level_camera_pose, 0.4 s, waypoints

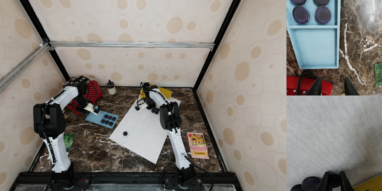R 63 823 612, 1 99 15, -44 -13 89, 20. L -377 750 506, 0 100 -2, -32 -2 -95, 36. Camera 845, 1 74 67, 100 -2 0
R516706403501599515456487589020 L406687376500600498468498405036

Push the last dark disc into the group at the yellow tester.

R511693396501599514450488586026
